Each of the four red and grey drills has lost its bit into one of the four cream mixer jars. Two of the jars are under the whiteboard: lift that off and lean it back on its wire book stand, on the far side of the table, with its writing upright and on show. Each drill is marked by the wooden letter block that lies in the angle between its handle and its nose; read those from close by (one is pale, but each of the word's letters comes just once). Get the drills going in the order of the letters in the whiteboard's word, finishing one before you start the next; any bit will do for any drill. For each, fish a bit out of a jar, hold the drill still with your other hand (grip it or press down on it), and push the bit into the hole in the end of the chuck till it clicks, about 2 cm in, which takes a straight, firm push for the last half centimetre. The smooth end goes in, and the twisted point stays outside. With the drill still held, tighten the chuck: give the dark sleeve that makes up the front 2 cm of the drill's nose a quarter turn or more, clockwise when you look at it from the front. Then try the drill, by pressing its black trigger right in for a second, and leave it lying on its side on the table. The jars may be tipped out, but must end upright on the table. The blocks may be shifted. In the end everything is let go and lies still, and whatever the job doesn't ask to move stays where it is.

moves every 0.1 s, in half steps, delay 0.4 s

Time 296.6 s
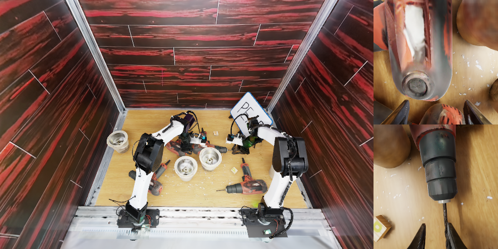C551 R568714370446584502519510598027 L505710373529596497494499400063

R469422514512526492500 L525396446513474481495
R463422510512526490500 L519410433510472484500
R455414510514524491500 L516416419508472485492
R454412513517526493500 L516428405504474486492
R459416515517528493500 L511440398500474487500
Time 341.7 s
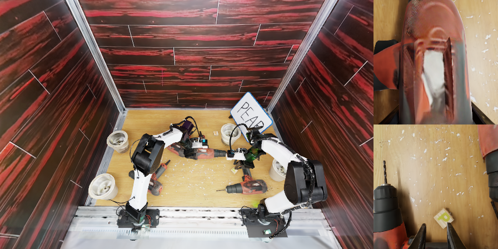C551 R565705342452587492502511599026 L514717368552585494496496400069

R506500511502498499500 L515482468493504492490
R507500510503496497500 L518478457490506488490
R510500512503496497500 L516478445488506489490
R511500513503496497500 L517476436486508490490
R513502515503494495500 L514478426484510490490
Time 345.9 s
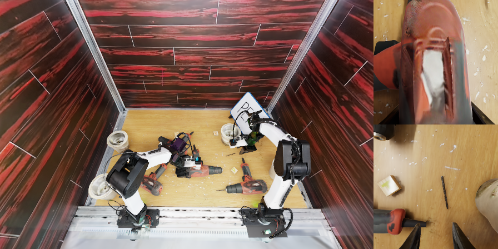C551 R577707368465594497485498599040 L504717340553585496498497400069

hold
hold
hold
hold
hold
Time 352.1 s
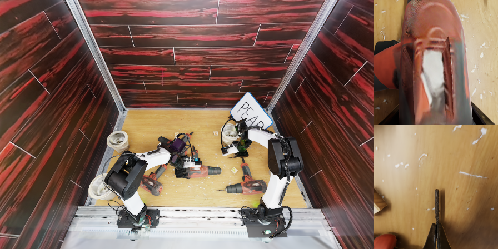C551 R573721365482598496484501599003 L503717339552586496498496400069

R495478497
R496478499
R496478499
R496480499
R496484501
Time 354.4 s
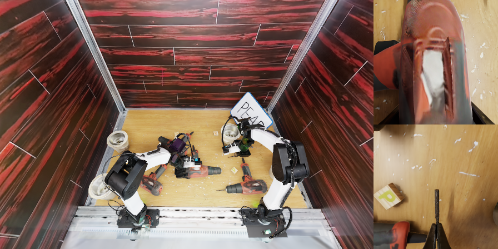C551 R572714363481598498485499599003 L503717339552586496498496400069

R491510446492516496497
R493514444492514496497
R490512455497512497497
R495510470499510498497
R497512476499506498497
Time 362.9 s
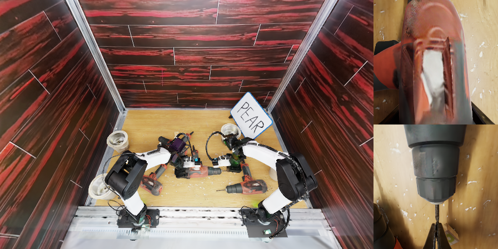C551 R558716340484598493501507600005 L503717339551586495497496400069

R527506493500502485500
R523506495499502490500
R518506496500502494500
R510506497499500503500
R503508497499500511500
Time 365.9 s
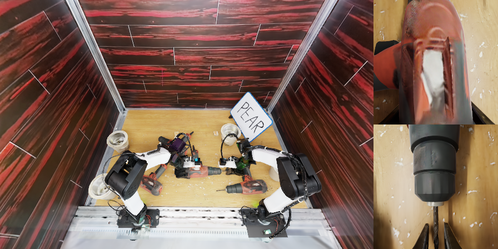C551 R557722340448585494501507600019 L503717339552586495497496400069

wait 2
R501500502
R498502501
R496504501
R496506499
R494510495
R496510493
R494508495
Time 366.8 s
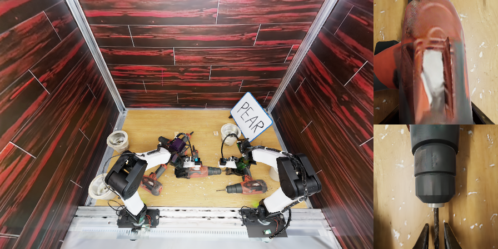C551 R556722340446584495501507600019 L503717339552586495497496400069

R498510494496500495500
R502512493496500493500
R504514492496500493500
R505512494496502493500
R505512494496502493500
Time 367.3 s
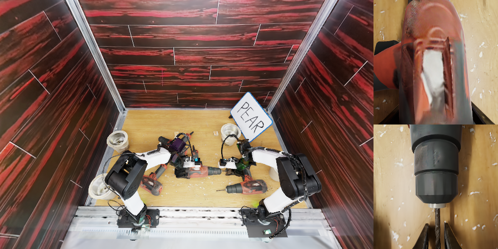C551 R556723340446584495501506600019 L503717339552586495497496400069

R505512494496502493500
R505512494496502493500
R505512494496502493481
R505512494496500493481
R505510490494500494493
R505510490494500494500
R505510490494500494500
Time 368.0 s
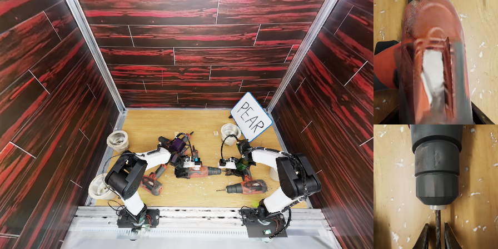C551 R556723340446584495501506600013 L503717339552586495497496400069

R505510490494500494500
R505510490494500494498
R505510490494500494498
R505510490494500494498
R505510490494500494498
R505510490494500494498
R505510490494500494498
R505510490494500494498
R505510490494500494498
R505510490494500495498
R505510490494500495498
R505510490494500495498
R505510490494500495498
R505510490494500495498
R498506492497500503498 L502504499
R488504495499498511498 L505506496498502501490
R477506486497494518498 L512516490498504501490
R464508480495490525498 L518526484496508499490
R458510474493488525498 L521532479496510499490
R450512468492484528498 L525538473496512499490
R445514465493482523498 L526542471494512500490
R442514462492482521498 L528544468494512500490
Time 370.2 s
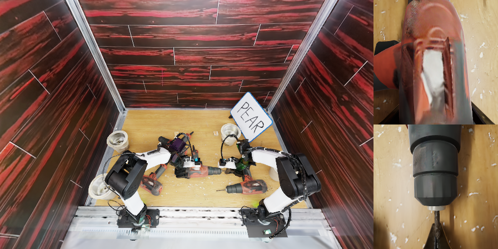C551 R556724340446584496502506600002 L503717339552585495498496400069

R432514457492478519498 L532552462494514500490
R421518450490474516498 L536560455492516501490
R423518449489474512498 L537560457492516501490
R500500500500500500498 L500500500500500500490
R500500500500500500498 L500500500500500500490
R491492499
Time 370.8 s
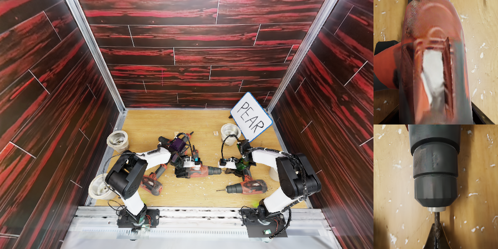C551 R556724340444583496502506600002 L503717340552585495497496400069

R492492502503494501498
R496494501
R500498500500500500498
R502500499
hold
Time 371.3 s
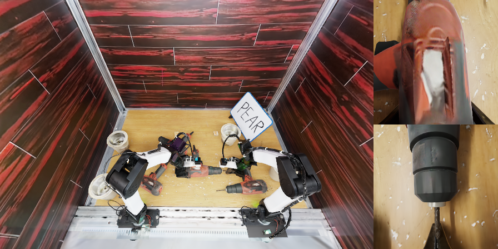C551 R557724340445583496504508600002 L503717340553585495497496400069

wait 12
R489494499501498504498 L495504497499500504490
R479488500501498510498 L491506497498498507490
R470484503502498512498 L480510496497498511490
R461480504503496516498 L468514493496496514490
R457480503503496516498 L467514494496496514490
R455480504503496516498 L463514491496498514490
R451480503503494516498 L460514492496498514490
R449480504503494516498 L458514492496496514490
R449480506504494518498 L457514491496496514490
R449480506504494518498 L459514490496496514490
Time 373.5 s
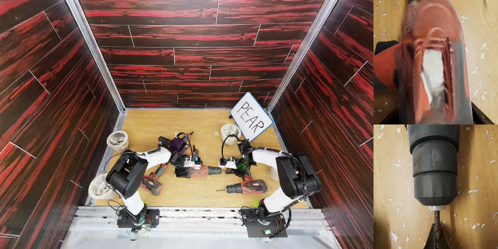C551 R556724340445583496504508600002 L503717340553585495497496400069

R452480507504494518498 L465510490497496511490
R456480506504494518498 L474508491499496509490
R462482506503494516498 L482504491499496504490
R466484505502494514498 L489502493499498503490
R468486504504496513498 L492500494
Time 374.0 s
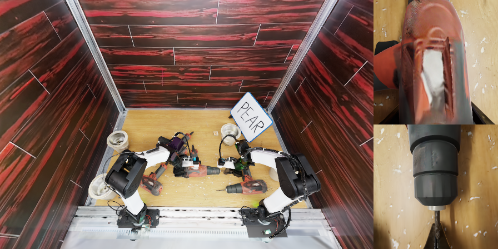C551 R554724340446584495505508600002 L501717340552585494495496400069

R474488504503496510498 L492500494
R478492503502496508498 L492500494
R482494504502498506498 L492500494
R482494502502498506498 L492500494
R482494502502498506498 L492500494
R482494502502498506498 L492500494
R482494502502498506498 L492500494
R482494502502498506498 L492500494
R482494502502496506498 L492500496
R482494504502496506498 L495500497
R484494503502498506498
R484494503502498506498
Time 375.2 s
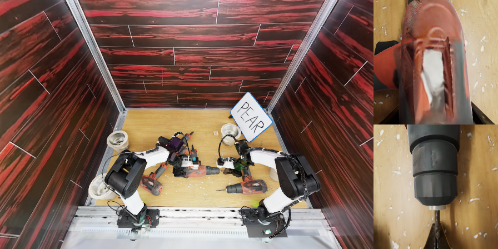C551 R554724340446584495505509599002 L500717340552585495496496400069

R486494502502498506498
R486494502502498506498
R486494502502498506498
R486494502502498506498
R486494502502498506498
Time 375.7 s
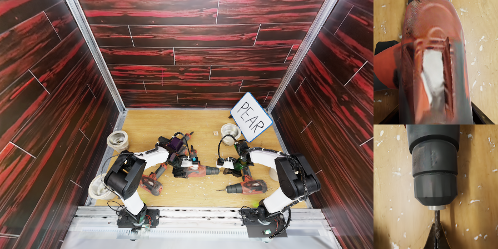C551 R553724340446584496505508600002 L500716340552585495497496400069

R486494502502498506498
R486494502502498506498
R486494502502498506498
R486494502502498506498
R486494502502498506498
R494496502501498502498
R500500500500500500498 L500500500502500499490
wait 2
R498498501500500500518
R498498501500500500518
R501500502500500500514
R502500512
R502500512
R502502512
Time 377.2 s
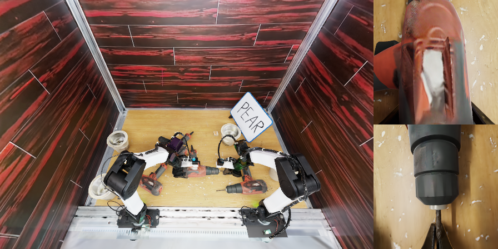C551 R553723339446584494505510599012 L500717340552585495497496400069

R501500510506500500500
R503500510506498500500
R509498510506496505500
R516496510506494506500
R520496510506496506500
R522494510504498507500
R522492510504498507500
R517492507502498506500
R514492504500498506500
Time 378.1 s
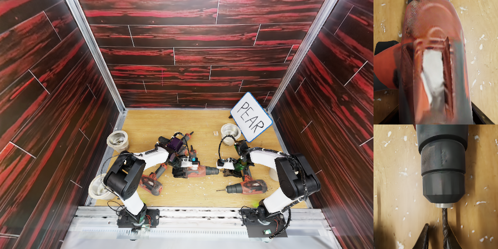C551 R553723338445583493502510600019 L500717340551586495497496400069

R514492504500500506500
R512492505
R509492503
R504492501
R504492501
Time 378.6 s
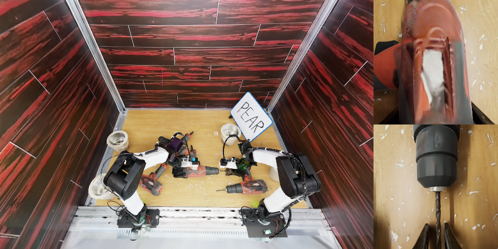C551 R556723340443582495502507600019 L500717340551586495497496400069

R504492501
R503492501
R503492501
R499492503
R499492504
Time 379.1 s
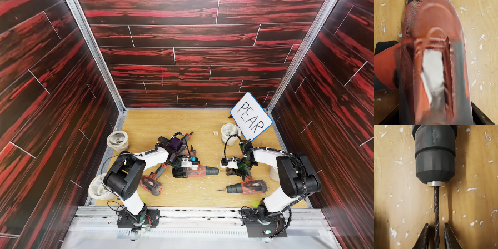C551 R557723340443582496502506600019 L500717340551586495497496400069

R497494505
R498494507
R497496505
R497498505
hold
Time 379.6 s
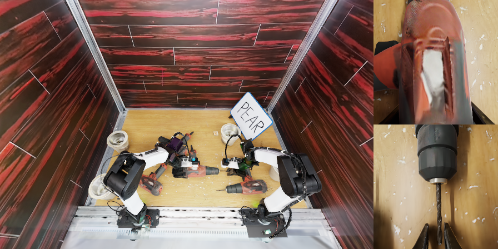C551 R558723340442581495502508600019 L500717340551586495497496400069

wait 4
R496502501
R494504502
R494506500
R493508498
R492510494498498501500
R493512490
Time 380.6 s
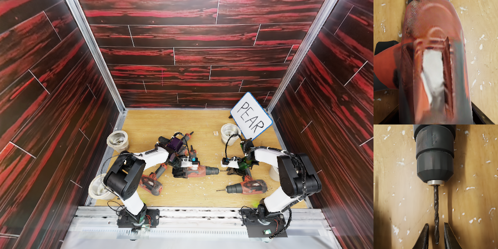C551 R558722341441581495502507600019 L500717340551586495497496400069

R498514488495500497500
R504516486496500493500
R506516486494500494500
R506516486494500494500
R506514486496500493500
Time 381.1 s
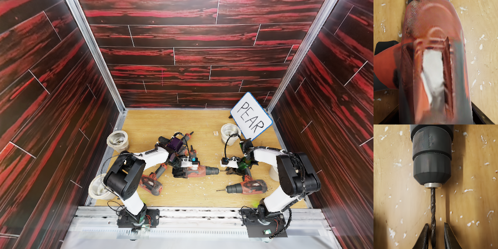C551 R557723341441581496502506600019 L500717340551586495497496400069

R506512487496500495500
R506512487496500495500
R506512487496500495480
R506512487496500495480
R506512487496500493494
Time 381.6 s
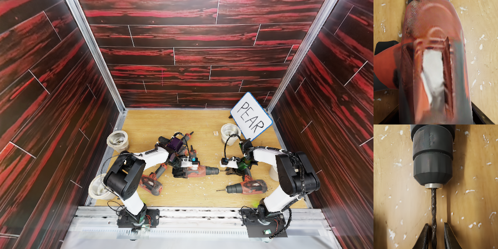C551 R557723341441581495501507600019 L500717340551586495497496400069

R505510490496500495500
R505510490496500495500
R505510490496500495500
R505510490496500495498
R505510490496500495498
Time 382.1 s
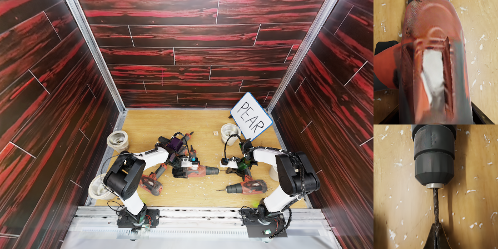C551 R557723341441581495501507600003 L500717340552586495497496400069

R505510490496500495498
R507510489496500495498
R505510490496500495498
R505510490496500495498
R507510489496500495498
R505510490496500495498
R505510490496500495498
R507510489496500495498
R507510489496500495498
R505510490496500495498
R505510490496500495498
R497508490497498499498 L505506496
R489506491499496503498 L508512493497504499490
R479512481495492506498 L516524484496506499490
R468518472492488509498 L522536476495510497490
R458524461490486509498 L529550466493514498490
R450530449487482512498 L537560457491516499490
R447532446485480511498 L538564454491518499490
R443534445486478509498 L541568451489518499490
R441532447487478506498 L539568452489518499490
R441532445487478504498 L540566454491518499490
R441536445485478500498 L540562454491518497490
R439538446487478500498 L540560454491518497490
R437538447487478500498 L540560454491518497490
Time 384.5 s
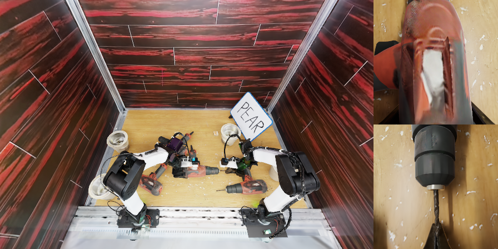C551 R556723341441581495501507600003 L500717340552585495498496400069

R435538447487480500498 L540560454491518497490
R437544447487480498498 L540560454491518497490
R500500500500500500498 L500500500500500500490
R500500500 L500500500
R485492500 L505508494
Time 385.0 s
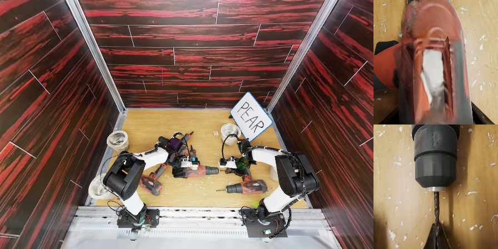C551 R556724341445584494500507600003 L500717340552585495498496400069

R490492501 L501508497
R492494502 L501508497
R498498501501500502498 L501508497
R500500500 L501510497
L501510497
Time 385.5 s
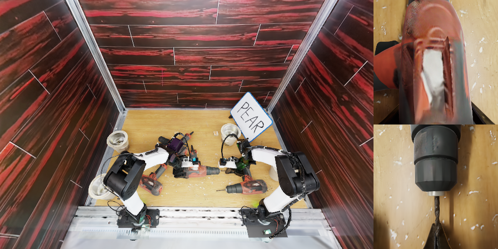C551 R556723340447584494500508600003 L501717339553585496498496400069

L501508497
L501508496
L501508497
L501508497
L501508497
L501508497
L499508498
L499508498
L501508497
L501508497
L499508498
L501508496
L501508497
L499506498
L499502498500500500490
L500500500
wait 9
R500500500500500500520
R500500500500500500520
R501500502500500500515
R501502510
R501502510
R501502510
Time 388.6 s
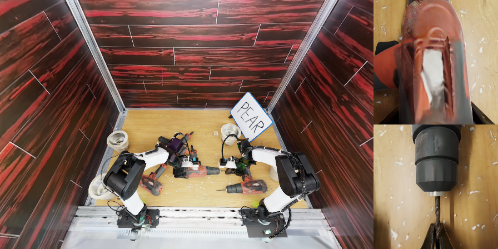C551 R556723339446584493501509600014 L501717339553585495498496400069

R502502506
R505502503499500498500
R510500499495498497500
R513498496488498495500
R518496496484498495500
R522494495480500496500
R528492495477502495500
R530490490475502493500
R529488486473500494500
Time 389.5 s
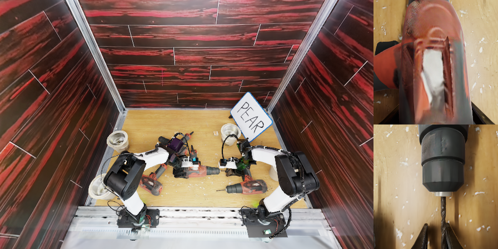C551 R556723339446583490499511599021 L501717339553585495498496400069

R528488483473500494500
R521488481478498497500
R519486479478498497500
R519486481476500497500
R516486484478500497500
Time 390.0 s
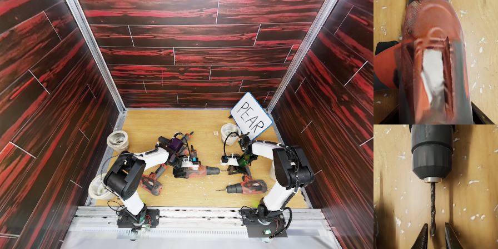C551 R560723341447583482500521598022 L501717339553585495498496400069

R515486487480502498500
R513486488483500499500
R511488488485502499500
R508488487487500500500
R505488484489500499500
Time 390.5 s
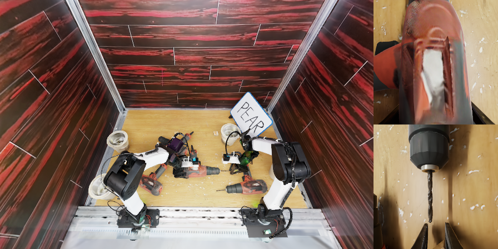C551 R563723341448582476500528596022 L501717339553585495498496400069

R505488484489500499500
R506488486489502499500
R504488486489502499500
R505488488491500499500
R501492491494500500500
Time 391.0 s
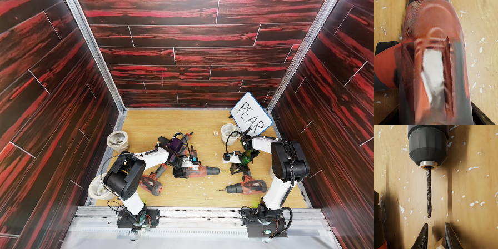C551 R564722341449582474500531595022 L501717339553585495498496400069

R502494493
R501498496
hold
hold
hold
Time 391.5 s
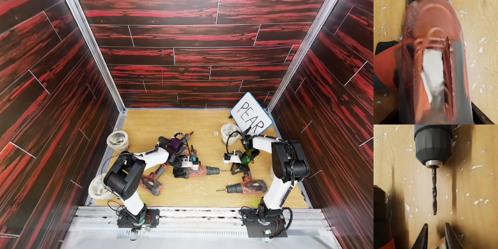C551 R564721340449581471501534594022 L501717339553585495498496400069

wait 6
R496500508505500503508
R492502513511500507508
R483500518523500514512
R473498521536500520508
R466492517544500526512
R461486521551500530508
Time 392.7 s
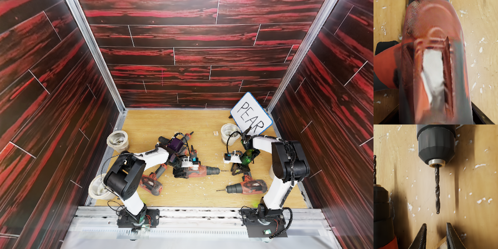C551 R564721339449581471501535594027 L501717339553585495498496400069

R458482526555500533511
R454480527557498534508
R453476530560498536512
R453474530562496535508
R453470532562498537512
